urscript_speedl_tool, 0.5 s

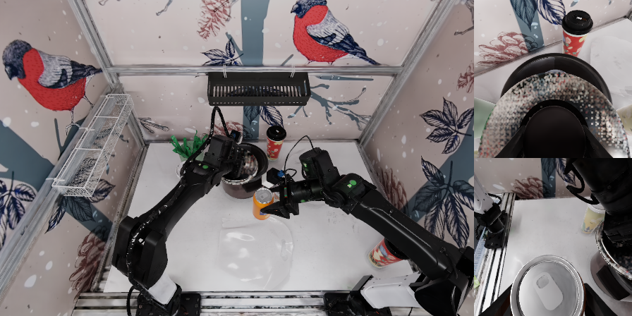R 85 608 338, -84 54 7, 10 1 100, 62. L -6 663 532, 35 63 70, 90 0 -45, 49. Camera 908, 0 77 63, 100 0 0

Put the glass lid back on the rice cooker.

speedl(in_tool([0.000, 0.000, 0.000, 0.00, 0.00, 0.00]), a=5) # right
rq_move(193) # right
speedl(in_tool([0.053, 0.003, 0.090, 0.00, 0.01, 0.01]), a=5) # left
rq_move(234) # left
